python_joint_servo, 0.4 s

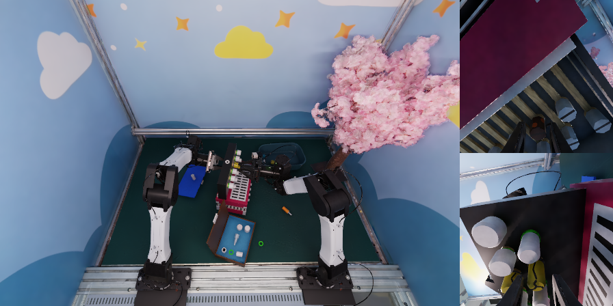R joints 21 121 61 59 -58 97, 412 4 163, 20 98 -1, -15 2 -99, 32. L joints -9 130 101 -44 81 -67, 429 68 163, -11 -98 -15, 75 -18 64, 27. Camera -131 65 903, 65 -1 -76, -1 -100 1
right.servo_j([0.372, 2.113, 1.066, 1.023, -1.012, 1.687])
right.gripper.move(0.032)
left.servo_j([-0.150, 2.265, 1.757, -0.762, 1.409, -1.173])
left.gripper.move(0.027)

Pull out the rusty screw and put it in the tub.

right.gripper.move(0.027)
left.servo_j([-0.152, 2.260, 1.757, -0.773, 1.411, -1.170])
left.gripper.move(0.024)
